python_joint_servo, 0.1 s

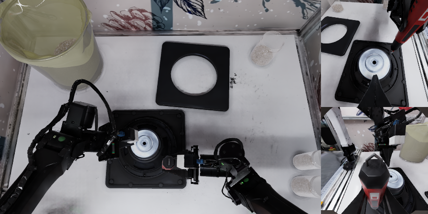R joints 34 81 24 40 -51 -12, 198 -8 168, 4 98 -17, 100 -5 -1, 32. L joints -16 85 53 -38 44 60, 261 108 133, 5 -73 -68, -100 -9 3, 0. Camera 147 2 848, 31 1 -95, 0 -100 -1
right.servo_j([0.601, 1.411, 0.412, 0.703, -0.897, -0.215])
right.gripper.move(0.032)
left.servo_j([-0.275, 1.475, 0.929, -0.670, 0.772, 1.046])
left.gripper.move(0.000)

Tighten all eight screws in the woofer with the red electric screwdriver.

right.servo_j([0.601, 1.468, 0.383, 0.691, -0.877, -0.211])
right.gripper.move(0.000)
